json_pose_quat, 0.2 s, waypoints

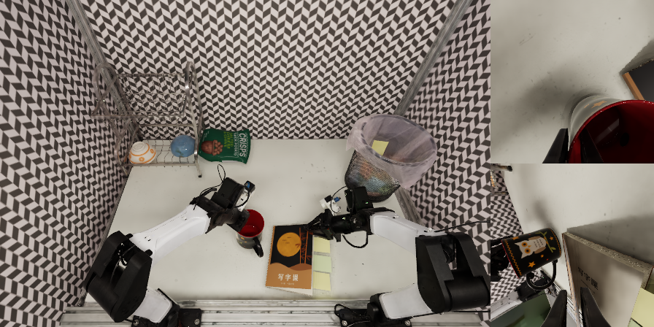R 259 -139 76, 12 81 -58, -19 -55 -81, 12. L 297 89 99, 41 -33 -85, -61 -79 1, 10. Camera -115 69 877, 63 1 -77, 0 -100 -1
{"right": {"position": [0.259, -0.139, 0.076], "rotation": [0.460, -0.881, 0.112, -0.012], "gripper": 0.012}, "left": {"position": [0.297, 0.089, 0.099], "rotation": [0.091, 0.910, -0.311, 0.257], "gripper": 0.010}}

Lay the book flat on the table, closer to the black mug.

{"right": {"position": [0.272, -0.141, 0.084], "rotation": [0.457, -0.882, 0.104, -0.044], "gripper": 0.000}, "left": {"position": [0.299, 0.087, 0.101], "rotation": [0.091, 0.908, -0.307, 0.269], "gripper": 0.000}}
